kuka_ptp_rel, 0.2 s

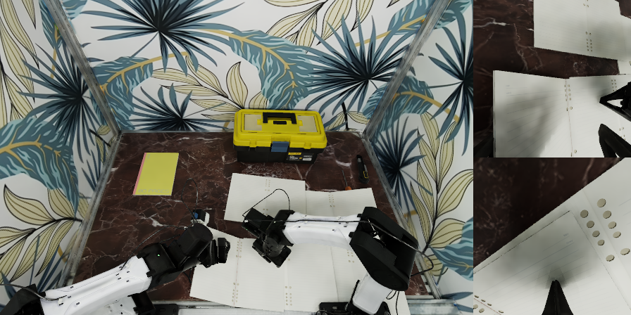R joints 54 99 54 -42 1 96, 170 -67 18, 2 4 -100, -66 -75 -5, 0. L joints -53 54 26 -21 -8 -47, 179 105 94, 48 -43 -76, -16 -90 41, 95. Camera -116 48 897, 62 -2 -78, -1 -100 1

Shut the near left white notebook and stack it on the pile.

L: PTP_REL {A1 2.58, A2 -6.64, A3 -6.56, A4 5.28, A5 3.56, A6 -2.65}
L: GRIP(94.7)
